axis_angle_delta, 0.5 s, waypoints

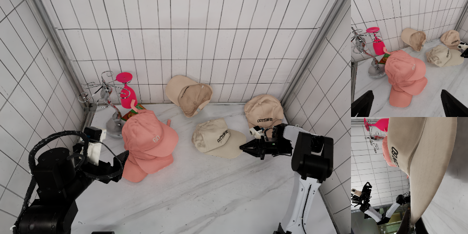R 381 -241 105, 10 98 -20, -4 -19 -98, 5. L 215 246 384, 86 -35 -38, -38 -93 0, 91. Camera -96 61 903, 64 0 -77, -1 -100 0

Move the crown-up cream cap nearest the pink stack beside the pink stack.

right position: 0.6 0.2 2.3; rotation: -0.13 -0.99 0.02 5.1; gripper: 0.0
left position: 0.0 0.0 0.0; rotation: 0.29 0.29 0.91 0.1; gripper: 9.1
